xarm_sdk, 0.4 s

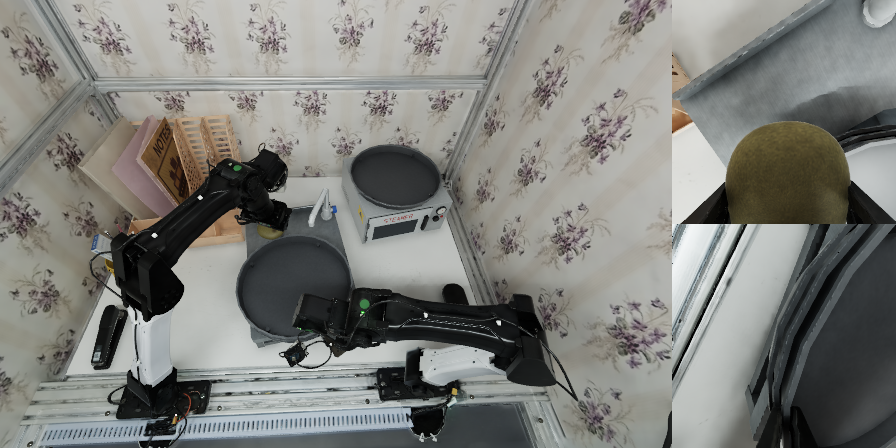R 103 -83 144, 35 21 -91, 77 49 41, 5. L 382 52 185, 28 -11 -95, -37 -93 0, 68. Camera -151 -71 844, 62 -6 -78, -7 -100 2
right.set_servo_cartesian([103.4, -82.6, 144.0, 156.0, 0.1, 122.0])
right.set_gripper_position(46)
left.set_servo_cartesian([381.7, 51.7, 185.4, 179.8, -17.3, -21.5])
left.set_gripper_position(660)

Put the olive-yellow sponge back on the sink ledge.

right.set_servo_cartesian([103.3, -82.6, 143.9, 156.1, 0.1, 122.0])
right.set_gripper_position(0)
left.set_servo_cartesian([425.5, 87.8, 166.5, 180.1, -17.2, -3.4])
left.set_gripper_position(267)
